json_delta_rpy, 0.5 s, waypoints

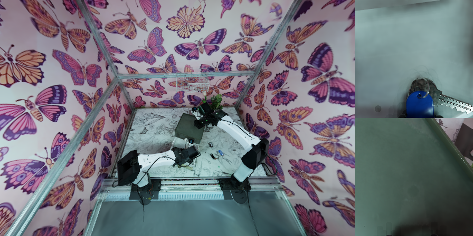R 362 -65 222, 43 29 -86, 56 -83 0, 32. L 183 9 94, 47 -25 -85, -47 -88 -1, 20. Camera -113 69 877, 63 1 -77, -1 -100 -3

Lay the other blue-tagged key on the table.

{"right": {"position": {"x": -1.7, "y": -0.8, "z": -8.0}, "rotation": {"roll": -1.1, "pitch": 1.5, "yaw": 0.5}, "grip": 0.33}, "left": {"position": {"x": -17.3, "y": 30.0, "z": 39.6}, "rotation": {"roll": 3.5, "pitch": 4.6, "yaw": -1.0}, "grip": 0.15}}
